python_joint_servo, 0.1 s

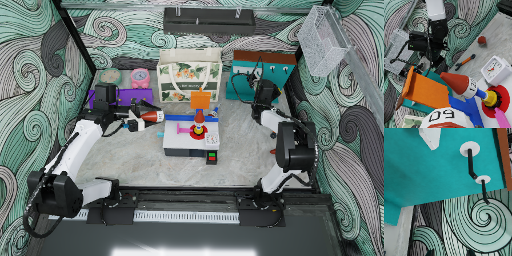R joints 3 95 52 22 35 -57, 460 -381 198, 79 -55 -29, 2 -45 89, 27. L joints -8 65 53 -28 75 95, 227 112 304, 6 -98 -17, -57 10 -81, 45. Camera -194 -12 931, 51 0 -86, 1 -100 1
right.servo_j([0.054, 1.665, 0.903, 0.388, 0.619, -0.988])
right.gripper.move(0.027)
left.servo_j([-0.135, 1.136, 0.928, -0.496, 1.311, 1.660])
left.gripper.move(0.045)

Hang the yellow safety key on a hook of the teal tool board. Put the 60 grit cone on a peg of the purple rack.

right.servo_j([0.048, 1.685, 0.927, 0.475, 0.642, -1.026])
right.gripper.move(0.000)
left.servo_j([-0.140, 1.109, 0.925, -0.496, 1.348, 1.711])
left.gripper.move(0.000)
